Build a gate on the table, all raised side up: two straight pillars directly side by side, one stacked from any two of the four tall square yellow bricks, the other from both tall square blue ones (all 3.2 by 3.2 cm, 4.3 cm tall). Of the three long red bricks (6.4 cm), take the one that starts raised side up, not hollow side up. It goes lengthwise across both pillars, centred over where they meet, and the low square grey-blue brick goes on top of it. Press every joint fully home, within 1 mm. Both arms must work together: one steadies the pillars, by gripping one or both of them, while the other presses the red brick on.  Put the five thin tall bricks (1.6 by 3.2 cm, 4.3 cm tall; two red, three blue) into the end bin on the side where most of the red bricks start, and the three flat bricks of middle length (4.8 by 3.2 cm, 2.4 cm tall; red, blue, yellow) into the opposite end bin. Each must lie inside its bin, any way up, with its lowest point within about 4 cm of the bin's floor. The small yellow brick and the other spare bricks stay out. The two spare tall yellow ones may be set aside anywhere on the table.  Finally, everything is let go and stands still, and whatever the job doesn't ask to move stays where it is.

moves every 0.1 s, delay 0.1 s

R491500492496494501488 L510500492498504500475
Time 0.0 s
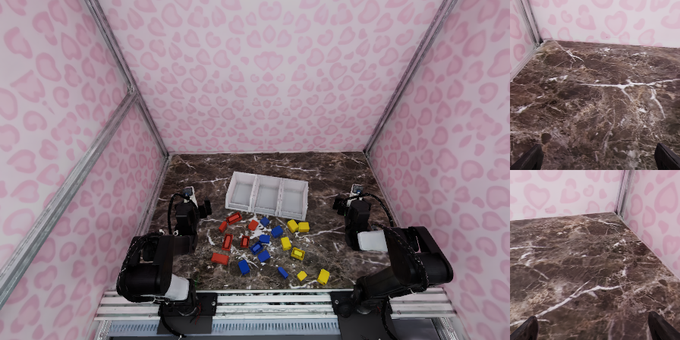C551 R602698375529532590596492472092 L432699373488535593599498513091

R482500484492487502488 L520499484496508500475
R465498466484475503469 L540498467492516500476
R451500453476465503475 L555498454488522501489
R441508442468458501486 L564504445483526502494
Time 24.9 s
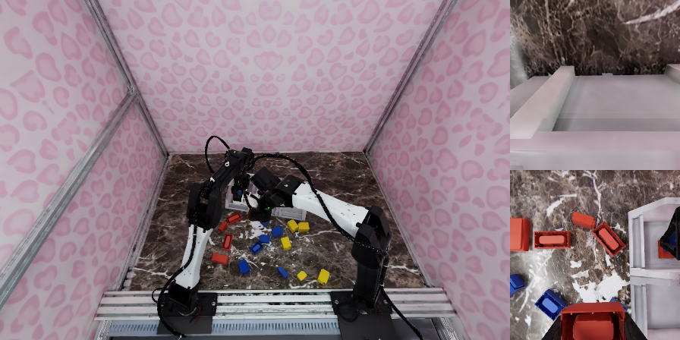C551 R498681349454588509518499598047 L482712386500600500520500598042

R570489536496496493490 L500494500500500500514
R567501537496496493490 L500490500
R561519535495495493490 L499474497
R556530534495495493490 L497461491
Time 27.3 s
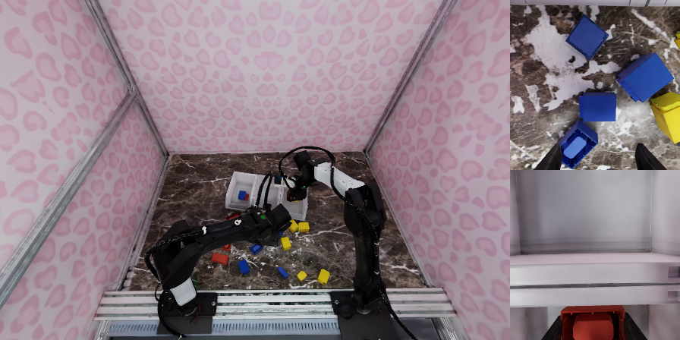C551 R537710382466594505517501598047 L507706331506597525599499483060

L498516503
R500498500 L497516503499501503500
R500498500 L496516502499501503500
R500498501 L496516502499501503500
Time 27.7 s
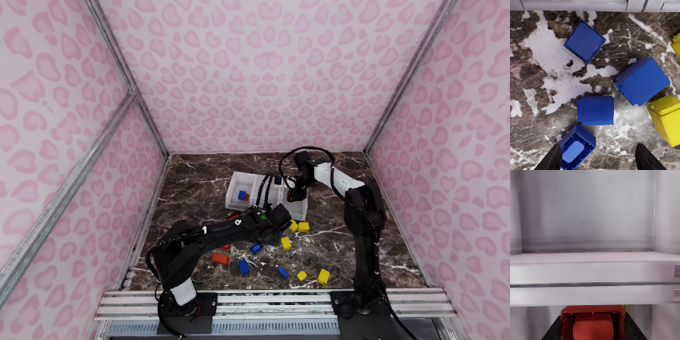C551 R537710381466594504517502598047 L507706332506596526598498483060

R500498501 L497514501499500503500
R500497501 L499507501
R500498501 L500502501
R500498501
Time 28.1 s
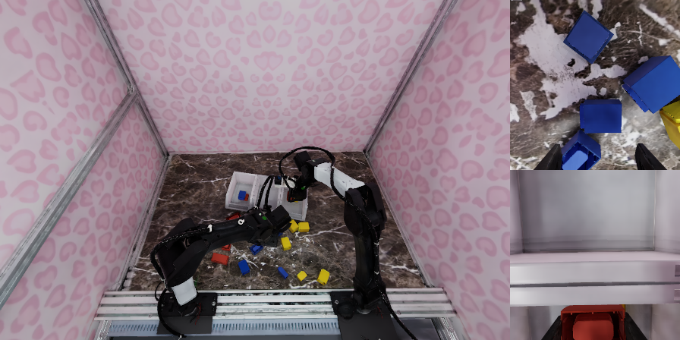C551 R537710381466594504517502598047 L506710332504597525598501482060

R500498501
R500498501
R500498501
R500498501 L500505501
R500498501 L500511503
R500498501 L500515505
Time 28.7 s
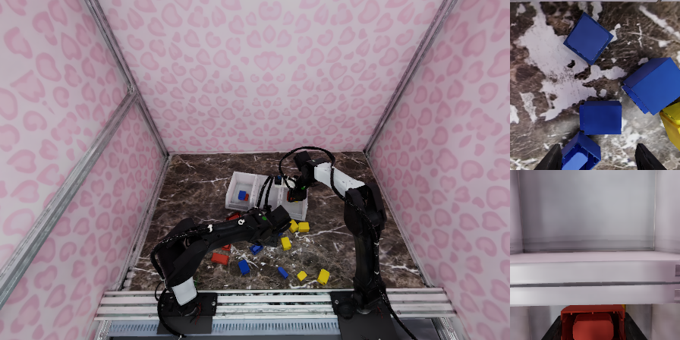C551 R537710381466594504517502598047 L506711332504597525598501482060

R500498501 L501518505
R500498501 L502517505
R500498501 L504516505
R500498501 L504515505
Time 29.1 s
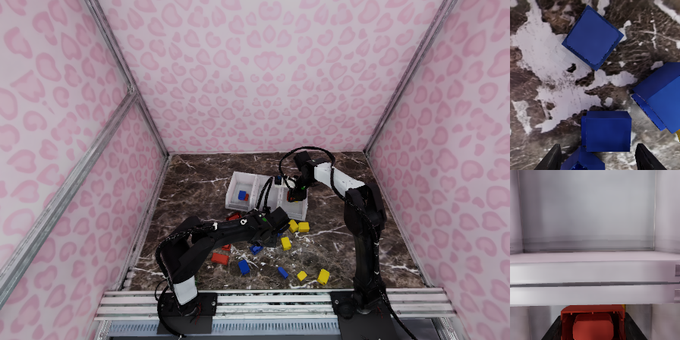C551 R537710381466594504517502598047 L506716333503597525599502483060

R500498501 L504514505
L503510504
L503505503
L503502501
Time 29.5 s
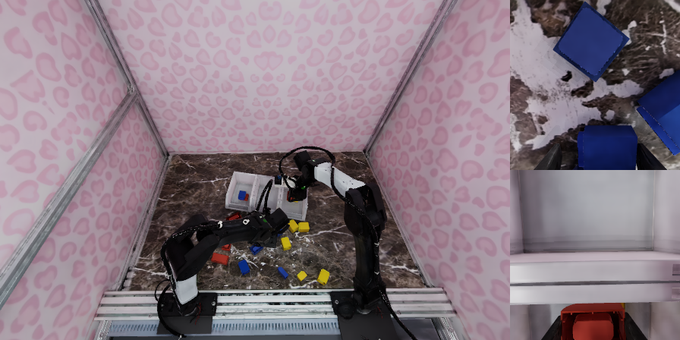C551 R537709381466594505517501598047 L506719334503597526599501483060

L502502500
L502502500499501500460
L501502499499501500460
L501502499499501500460
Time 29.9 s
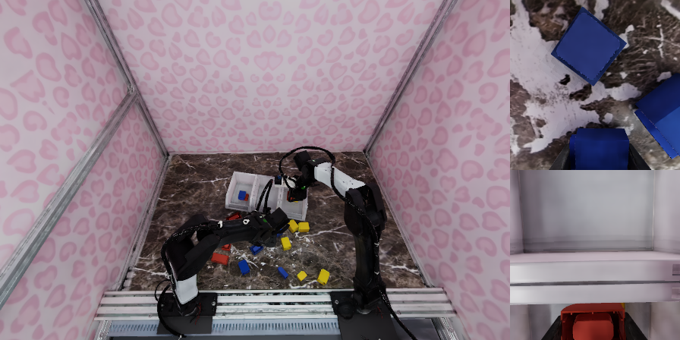C551 R537709381466594505517501598047 L506719335503597526598501483042

L501502499499500500460
L501502499499500500460
L501501499499500500460
L501495499
L501489499
L501471499
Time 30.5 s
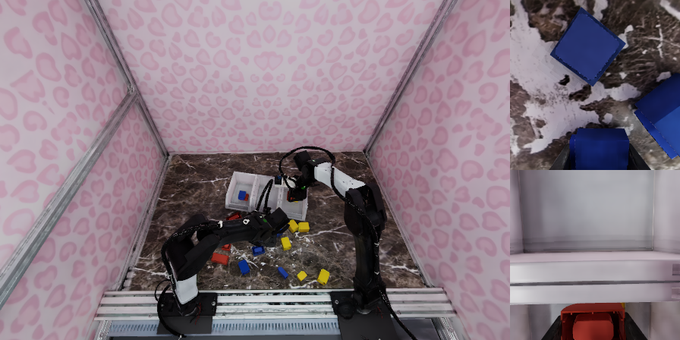C551 R537709381466594505517501598047 L506719335503597526598501482042

L501453499
R500499500501500501514 L497435505
R500498500501500501514 L491423509498500499490
R500494500500500500513 L479419521496500500490
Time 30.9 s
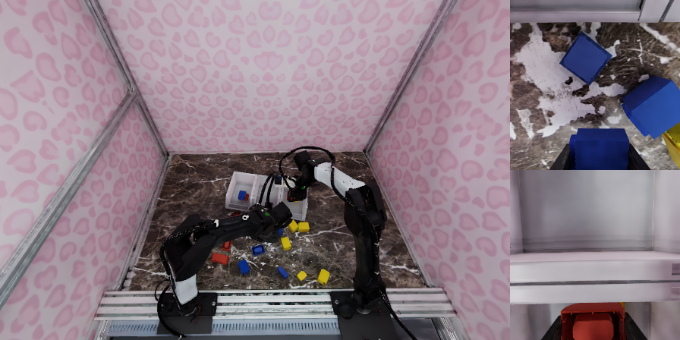C551 R537709381466594505517501598059 L508706338503597525598501483042

R500492499 L470423530493501501490
R500476498 L459442538489503503490
R500462495 L454462543486505505490
R498454479500497501500 L453490545482507507490
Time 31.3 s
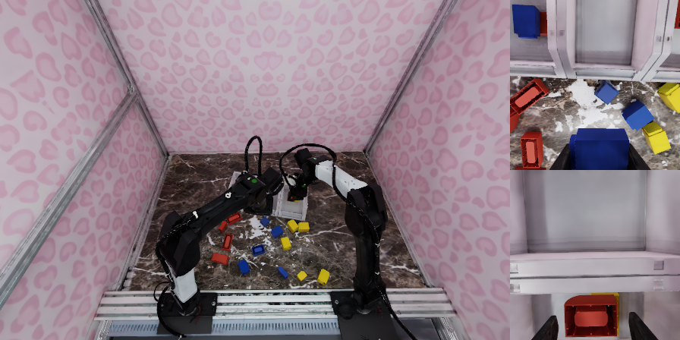C551 R537703382465594506517500598059 L499684356505597523599498487042

R497454461499494501500 L455505545481508506490
R494473436498486502500 L460518542482508504490
R488495419497478503500 L465526540484508502490
R480516411496469504500 L476531528488507501490
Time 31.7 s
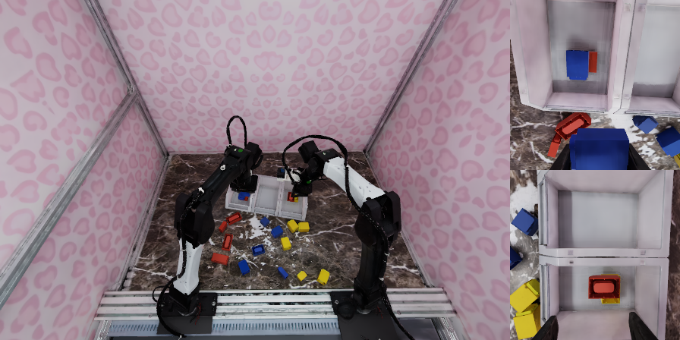C551 R537688368463593507509497600059 L484691377499600508599502486042

R471521416498463507500 L487533518491507500490
R455519430500459510500 L497530507494506500490
R443517438500456512500 L504526508498504498490
R432517452499458512500 L507519508501503497490
